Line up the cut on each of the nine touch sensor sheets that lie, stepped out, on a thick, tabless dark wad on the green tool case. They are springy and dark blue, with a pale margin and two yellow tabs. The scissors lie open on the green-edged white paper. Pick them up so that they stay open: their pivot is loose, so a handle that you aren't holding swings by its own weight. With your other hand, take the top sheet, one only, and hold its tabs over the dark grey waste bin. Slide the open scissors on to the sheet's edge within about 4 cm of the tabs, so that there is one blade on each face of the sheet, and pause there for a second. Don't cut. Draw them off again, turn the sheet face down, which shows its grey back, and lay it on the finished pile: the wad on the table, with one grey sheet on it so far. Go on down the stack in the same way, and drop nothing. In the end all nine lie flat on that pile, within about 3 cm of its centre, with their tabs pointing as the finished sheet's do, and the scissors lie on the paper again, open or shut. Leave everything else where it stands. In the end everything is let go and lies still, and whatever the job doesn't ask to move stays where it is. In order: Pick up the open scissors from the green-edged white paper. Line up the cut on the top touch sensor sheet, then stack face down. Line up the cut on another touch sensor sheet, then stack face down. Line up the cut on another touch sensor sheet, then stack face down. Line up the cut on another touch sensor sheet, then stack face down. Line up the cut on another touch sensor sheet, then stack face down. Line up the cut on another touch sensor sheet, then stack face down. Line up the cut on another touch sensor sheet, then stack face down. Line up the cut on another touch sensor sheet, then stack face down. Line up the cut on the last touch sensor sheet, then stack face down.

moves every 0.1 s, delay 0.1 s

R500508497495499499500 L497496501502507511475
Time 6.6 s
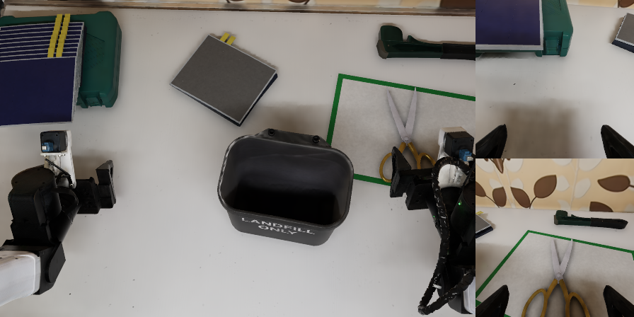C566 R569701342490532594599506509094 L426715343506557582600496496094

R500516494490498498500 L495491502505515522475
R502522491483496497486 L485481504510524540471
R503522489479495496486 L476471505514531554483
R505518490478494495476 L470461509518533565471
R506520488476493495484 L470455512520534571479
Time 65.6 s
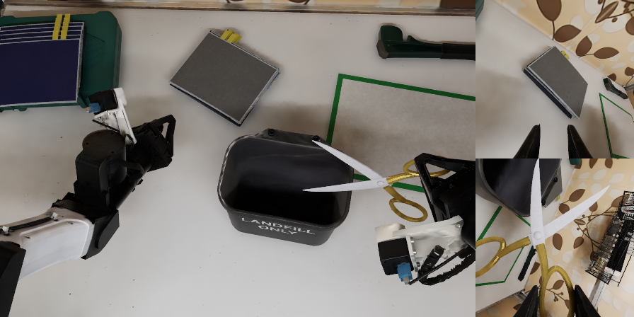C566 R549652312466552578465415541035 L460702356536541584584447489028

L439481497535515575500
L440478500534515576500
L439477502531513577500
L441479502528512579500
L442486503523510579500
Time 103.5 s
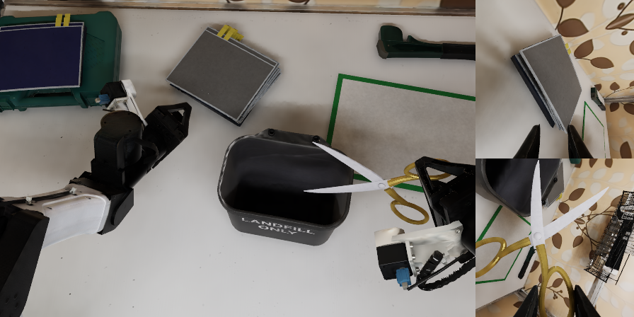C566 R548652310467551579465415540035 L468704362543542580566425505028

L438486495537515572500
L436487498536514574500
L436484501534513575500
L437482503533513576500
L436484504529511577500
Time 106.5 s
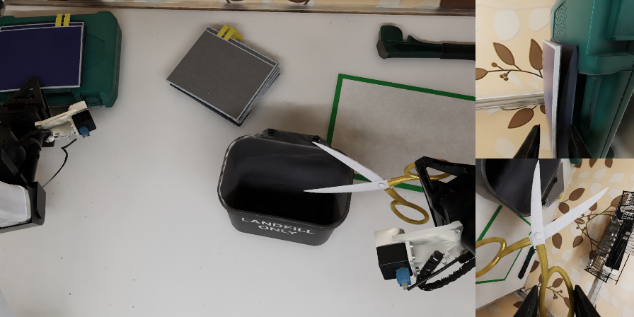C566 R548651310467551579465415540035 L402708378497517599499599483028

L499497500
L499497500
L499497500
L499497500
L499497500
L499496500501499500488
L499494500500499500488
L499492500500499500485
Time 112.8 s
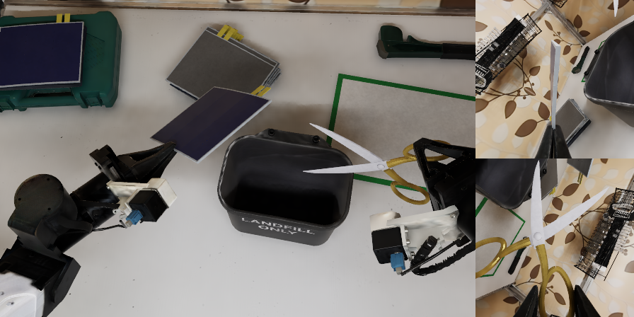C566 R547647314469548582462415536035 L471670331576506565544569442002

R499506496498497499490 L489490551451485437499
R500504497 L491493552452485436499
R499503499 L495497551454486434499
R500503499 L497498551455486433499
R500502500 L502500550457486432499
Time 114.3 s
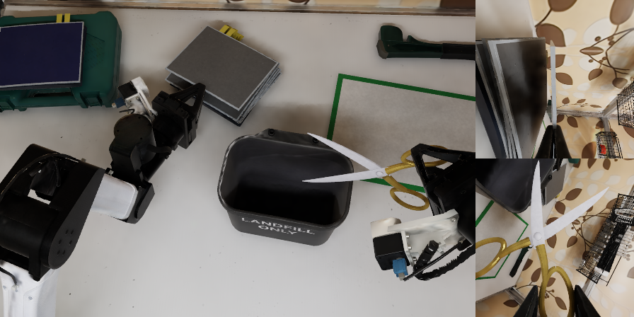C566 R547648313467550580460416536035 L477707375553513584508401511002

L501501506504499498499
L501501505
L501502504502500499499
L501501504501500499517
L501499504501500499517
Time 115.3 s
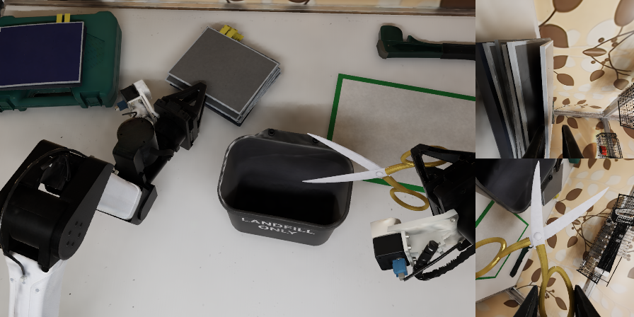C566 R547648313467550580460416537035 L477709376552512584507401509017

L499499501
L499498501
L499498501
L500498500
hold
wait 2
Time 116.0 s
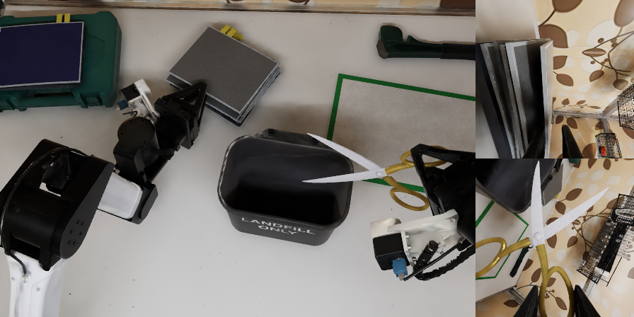C566 R547648313467550580460416537035 L477709377552511584506401509017

L498514495480500511500
L496529490459500522500
L494514489465500520506
L491502486477500515506
L477502467480499516500
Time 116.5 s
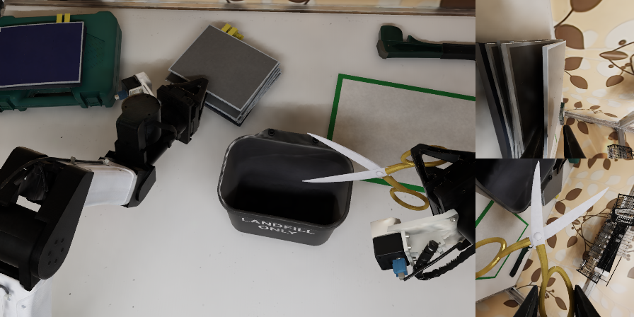C566 R547648313467550580460416536035 L478708378550532580516405528021

L465498455480498518500
L451477471486495518500
L440458496493492517500
L428467525496490515494
L425482541495489513494
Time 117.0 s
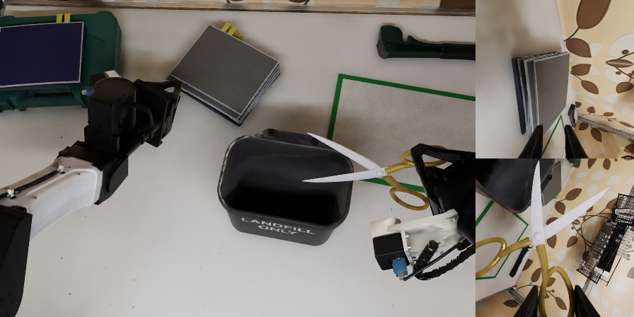C566 R547648313467550580460416536035 L462695375537549579529413540021

L425498546492490511492
L428513547489491509495
L432523545486492508493
L435523543486492507495
L441519544487492506500
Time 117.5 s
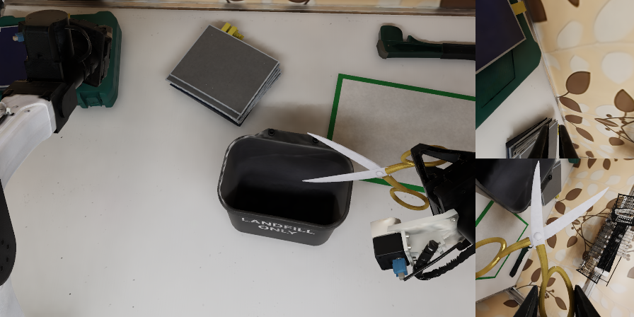C566 R547648313467550580460416536035 L434692399519553582529417547009

L445517544487492505500
L458522540488493503500
L468529535489494502500
L481537520488496502500
L489541510489497502500
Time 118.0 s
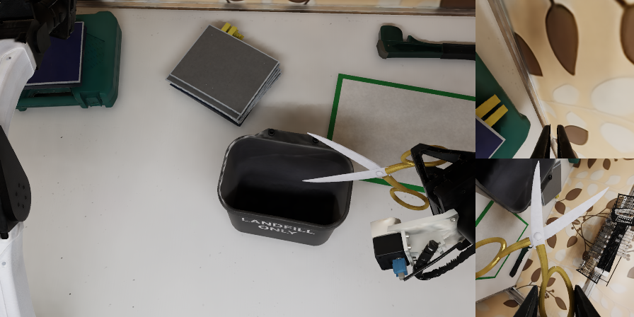C566 R547648313467550580460416536035 L417695423509557582526419553008

L493537498489498501500
L494528495492498501500
L495518495494499501500
L495511496496499501500
L495508496496499501500
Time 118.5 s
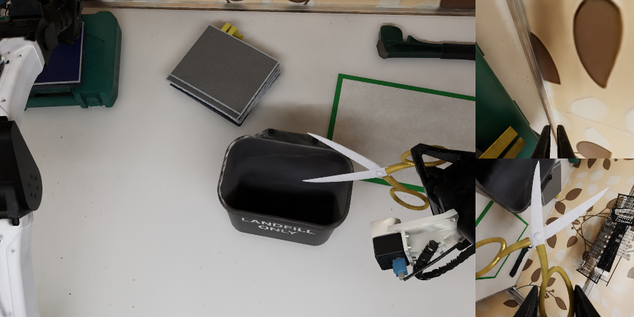C566 R547648313467550580460416536035 L416705425508562578526423559008

L495508496496499501500
L495507496496499501500
L495508495496499501500
L495508495496499501500
L496508495496499501500
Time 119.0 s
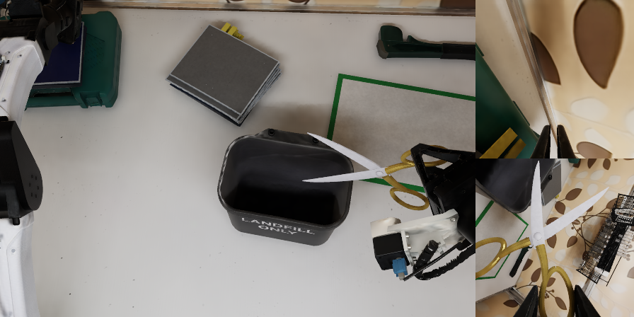C566 R547648313467550580460416536035 L416705425508563577526424559008

L496506496497499501500
L496504498
L497501499
L499499501
L500498501
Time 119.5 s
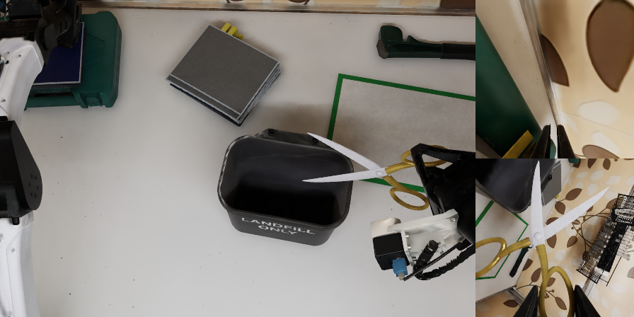C566 R547648313467550580460416536035 L415708423507566575526426562008

L501498501
hold
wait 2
L500498498501500500500
L498496495502501500500
L496496491
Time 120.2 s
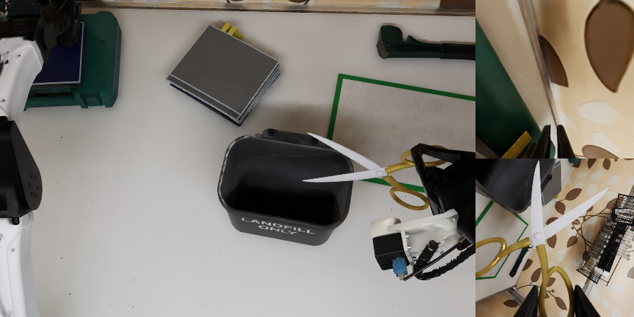C566 R547648313467550580460416536035 L415708424507565575526426562008

L495492487
L493491483
L492491482499499500500
L493492486499500501500
L494492489499501502500
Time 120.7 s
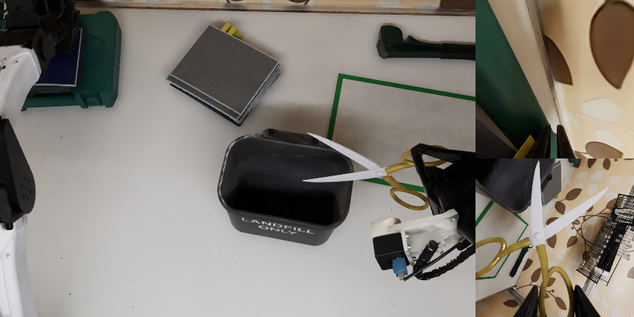C566 R547648313467550580460416536035 L414708421507564576527425560007

L495479491504508512500
L494466491508515521500
L491452481514525539500
L488438474520533554500
L487436463523537564510
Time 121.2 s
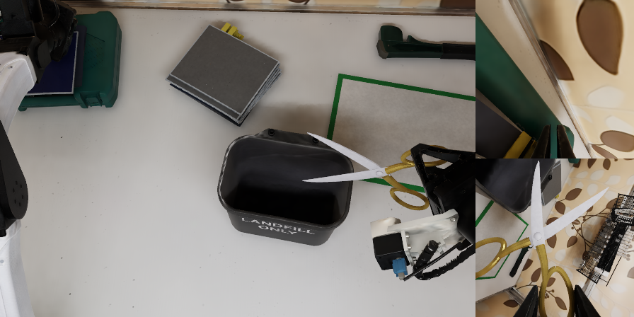C566 R547648313467550580460416536035 L412706416506562578552431551007

L486438459525538570511
L487445457525536573513
L489451456525535575508
L492457456524533576510
L493459456523531578506
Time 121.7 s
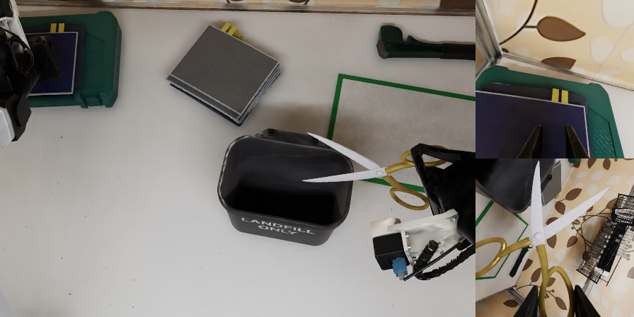C566 R547648313467550580460416536035 L405700393500548588600498501027

L495462457522528579500
L497464458522526581500
L500468459521524582500
L500471460521522582500
L501482468519518578500
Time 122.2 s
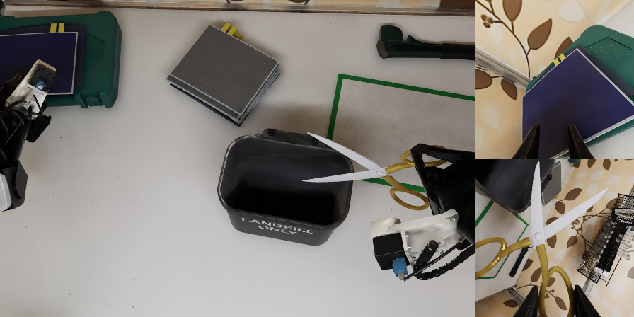C566 R547648313467550580460416536035 L400702374496531595557578476029

L501491476518515573500
L502501491513511551500
L503513500507507530500
L503502510505505514500
L503493516505503505500
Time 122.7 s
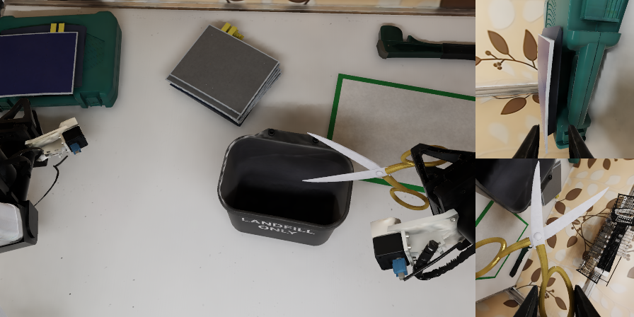C566 R547648313467550580460416536035 L399710369494522597503598479029

L503485521506503502500
L504488520505503500500
L505495514502502499500
L507499509
L508499504
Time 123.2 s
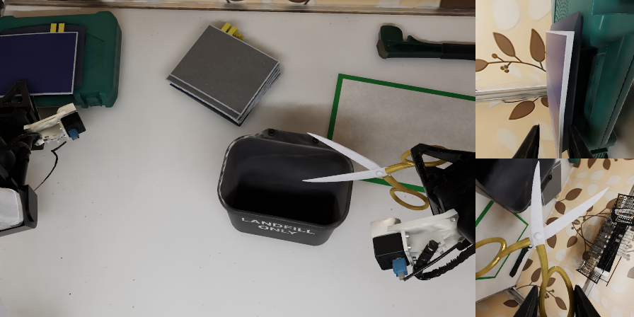C566 R547648313467550580460416536035 L397707376494516599499599484029

L508499501
L508500500
L508499500
L508499500
L508499500501503499500
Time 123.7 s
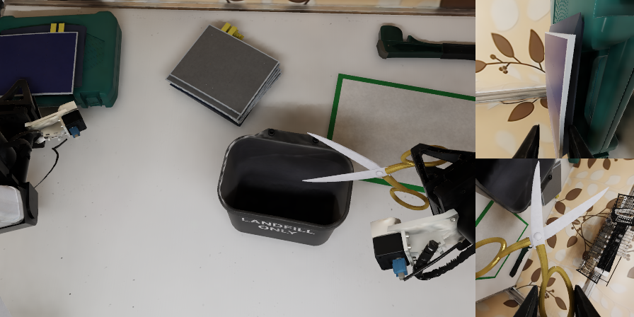C566 R547648313467550580460416536035 L397707377494516598499599484029

L507498499
L505498499
L504499499
L503499499
L502499499
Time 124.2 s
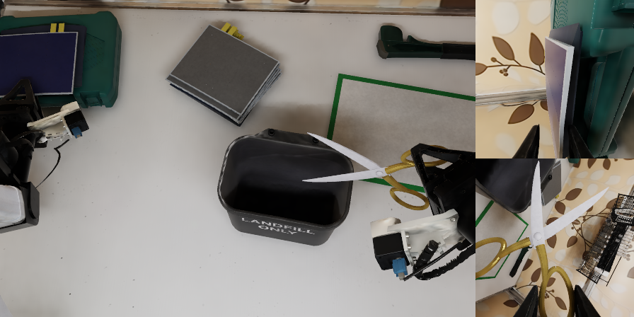C566 R547648313467550580460416536035 L398707377496516599498599484029

L501499498
hold
hold
hold
hold
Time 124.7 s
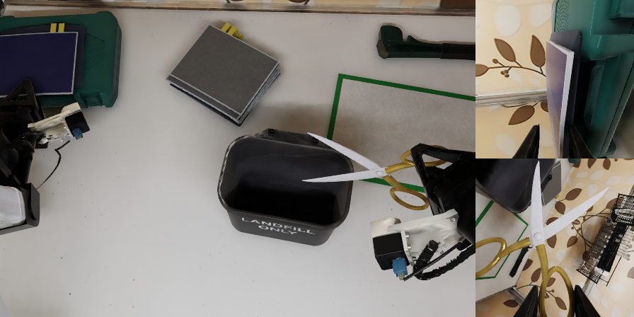C566 R547648313467550580460416536035 L399707377497516599499599484029

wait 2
L498499497500501500487
L497499494499502499487
L498496495499502499484
L495492497499500500491
L495485500500499500488
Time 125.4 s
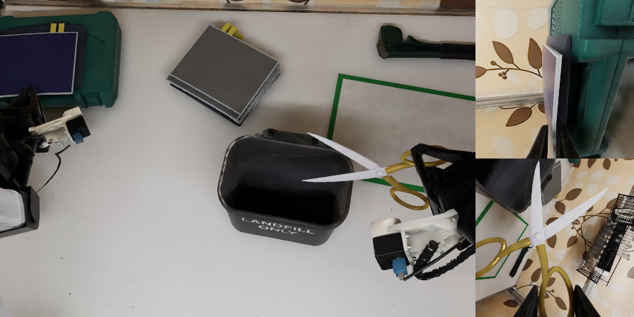C566 R547648313467550580460416536035 L400709376499517598500598483010

L496481502499499500493
L497479502498500500500
L499481502496501499500
L510463497496506499500
L521444493497511498498
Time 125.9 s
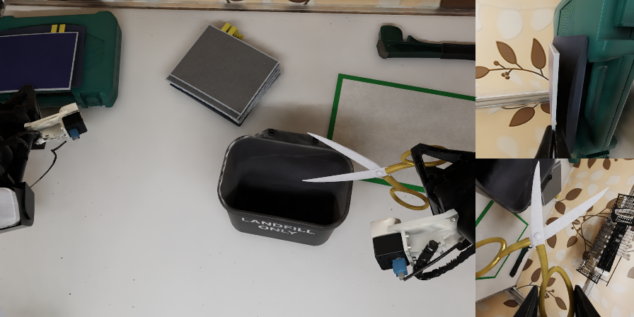C566 R547648313467550580460416536035 L400703375501520598500598480002

L541426479501519499498
L557422467503526499499
L571439452502531499499
L579458442500535499499
L582477436500537499499
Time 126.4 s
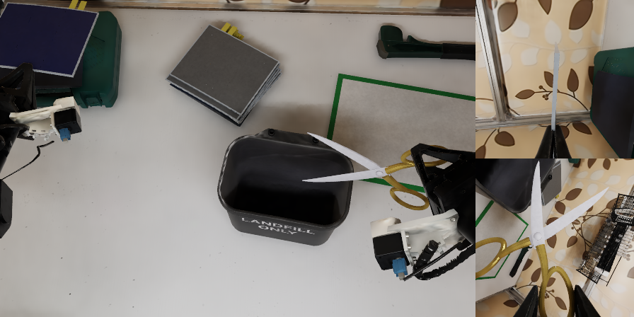C566 R547648313467550580460416536035 L416673364525510596498599490002

L580483433501538499499
L578490432502537498499
L576492431503536498499
L576495436503531498499
L575496441502527497499
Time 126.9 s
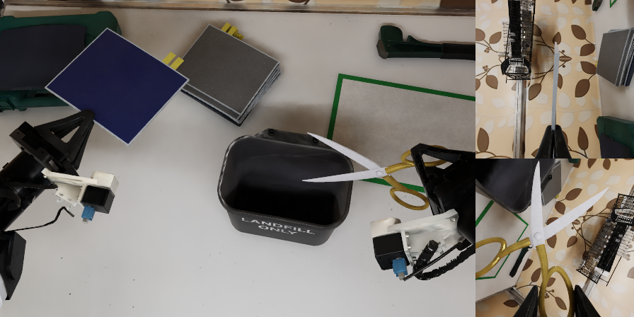C566 R547648313467550580460416536035 L446665338566504575497600498002

R497499504500504500490 L568497453501520498499
R495498508501507501490 L559498464500513498499
R479497511502507503490 L541499479499506499499
R467497515503507504490 L527500488499502500499
R459500514502504504490 L510499498
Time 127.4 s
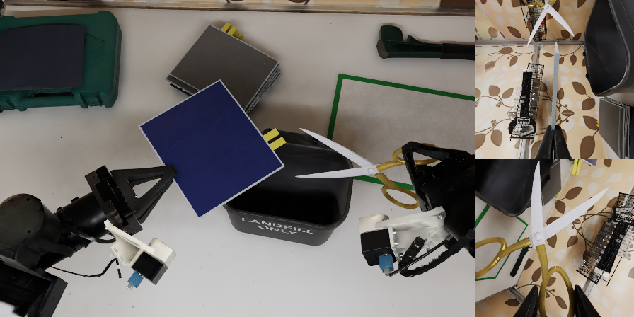C566 R542649314469550581461416537035 L473664318586500551499600500002

R460503514501504504490 L501499503499496500499
R471502510501503503490 L498499504500496500499
R479500506501502502490 L497499503500497500499
R490496504502502502490 L498499502
R495495503502502502490 L498499501
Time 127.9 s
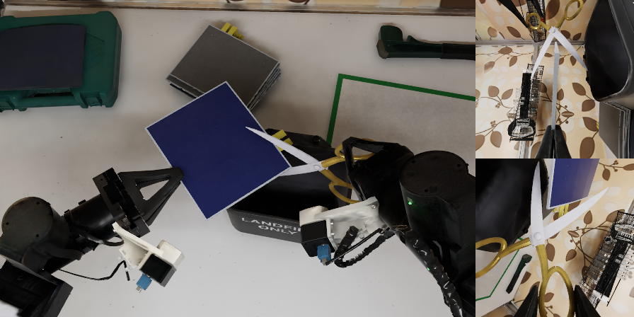C566 R528653318467552579461417539035 L475664317585500552499600500002

R498494503502501502490 L499499501
R498494502
R498494501
R498495501
R498495501
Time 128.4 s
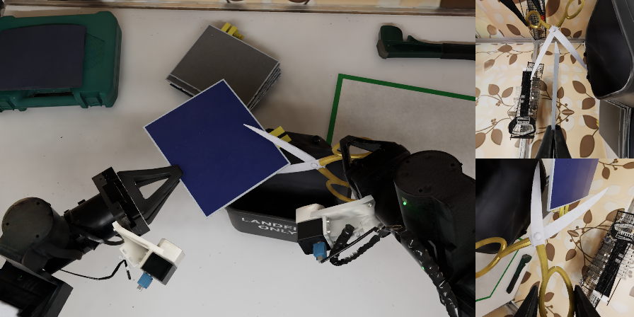C566 R527652318467552579462416539035 L474664318585500553500600500002

R499496501
R499497500
R499497500
R499498500
hold
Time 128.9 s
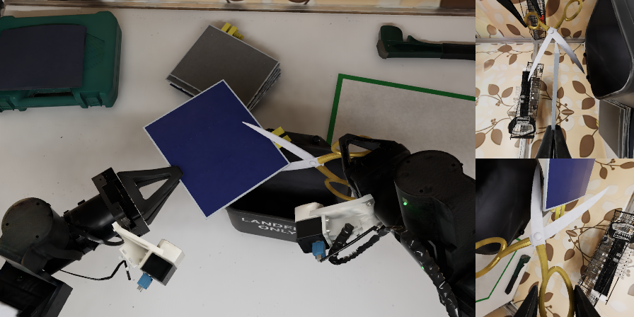C566 R527652319467551580462415538035 L474664318585501553499600500002

hold
hold
hold
hold
R500498500
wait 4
R506502495499498500490
R512505491497496500490
R532507485495496503490
R550511480493497504490
R567517483489506511490 L497498506490498493499
